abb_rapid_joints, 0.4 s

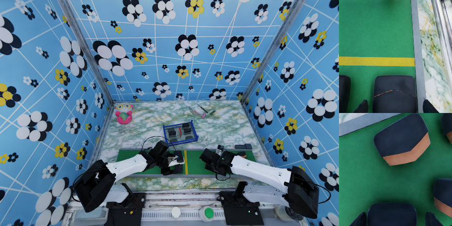R joints 52 68 36 -53 20 71, 158 -198 59, 30 -15 -94, -37 -93 3, 66. L joints -44 77 33 -11 31 35, 154 31 69, -3 -70 -72, -100 1 3, 63. Camera -112 64 893, 63 0 -77, -1 -100 -1
T_ROB_R: MoveAbsJ [51.9,68.4,36.2,-53.2,19.8,71.2], vmax, fine, tool0;
T_ROB_R: g_MoveTo 66.4;
T_ROB_L: MoveAbsJ [-44.1,77.2,32.7,-10.6,30.7,35.4], vmax, fine, tool0;
T_ROB_L: g_MoveTo 63.0;

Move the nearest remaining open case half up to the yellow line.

T_ROB_R: MoveAbsJ [51.7,69.4,35.5,-50.3,19.3,71.0], vmax, fine, tool0;
T_ROB_L: MoveAbsJ [-44.0,73.4,37.1,-18.5,30.7,35.4], vmax, fine, tool0;
T_ROB_L: g_MoveTo 62.7;
